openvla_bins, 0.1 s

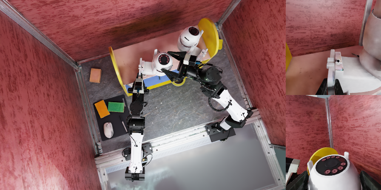R 107 -145 786, -92 -37 -13, 34 -92 22, 79. L -15 -97 899, 7 -98 17, 100 7 0, 9. Camera 1328, 0 -15 -99

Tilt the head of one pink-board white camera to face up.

128 128 128 128 128 128 205 128 128 128 128 128 128 0
